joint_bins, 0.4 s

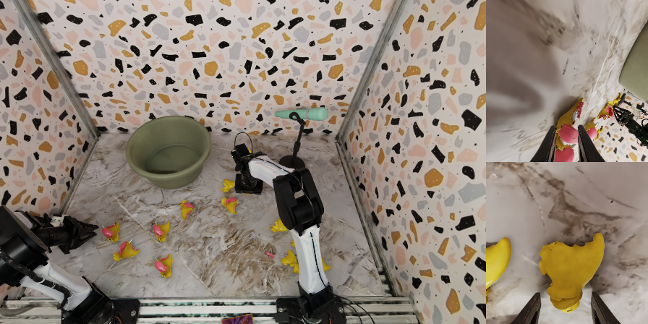R joints 25 125 93 -47 6 29, 420 -132 18, 22 -3 -97, -9 -100 1, 49. L joints 50 97 47 -48 44 -4, 240 406 40, 49 -52 -70, 64 -33 69, 21. Camera -161 -72 876, 65 -4 -76, -2 -100 3

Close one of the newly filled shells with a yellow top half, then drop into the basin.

128 128 128 128 128 128 137 127 128 128 128 128 128 54
